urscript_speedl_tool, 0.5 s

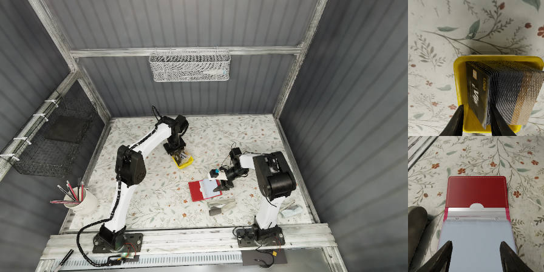R 40 859 375, -76 61 -21, -26 0 97, 54. L -161 819 537, -2 100 2, 85 1 52, 31. Camera 886, -1 78 63, 100 1 0

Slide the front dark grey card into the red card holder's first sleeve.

speedl(in_tool([-0.005, 0.000, -0.004, 0.00, 0.00, 0.01]), a=5) # right
rq_move(108) # right
speedl(in_tool([0.000, 0.000, 0.000, 0.00, 0.00, 0.00]), a=5) # left
rq_move(170) # left
